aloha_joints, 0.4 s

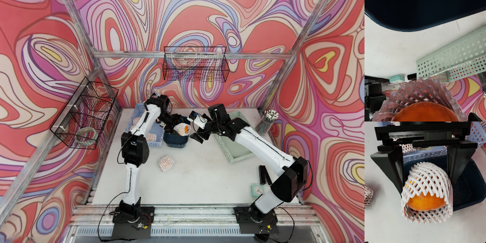R joints 34 95 90 -39 -16 -26, 351 -4 253, 41 62 -66, 89 -44 14, 91. L joints -17 128 127 -83 44 -81, 399 70 183, -12 -68 -72, 90 -38 20, 69. Camera -116 64 882, 64 0 -77, 0 -100 0
[-0.292, 2.238, 2.210, -1.452, 0.760, -1.408, 0.76, 0.601, 1.653, 1.564, -0.684, -0.277, -0.461, 1.00]

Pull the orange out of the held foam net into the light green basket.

[-0.292, 2.238, 2.210, -1.453, 0.760, -1.410, 0.70, 0.610, 1.686, 1.558, -0.586, -0.281, -0.430, 1.00]
